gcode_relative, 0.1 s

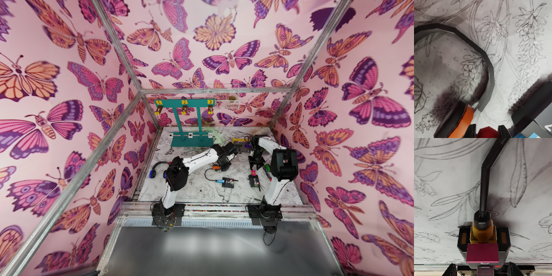R 260 -284 64, -42 3 -91, -6 -100 -1, 41. L 267 -66 103, 15 -23 -96, -83 -56 1, 18. Camera -107 35 872, 63 3 -78, 2 -100 -2

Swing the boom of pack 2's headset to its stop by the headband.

T1 G91 G1 X-1.5 Y0.2 Z-2.9 A0.0 B0.1 C0.0 S42.0
T2 G91 G1 X-0.1 Y-1.9 Z-1.3 A1.5 B0.1 C0.0 S5.3
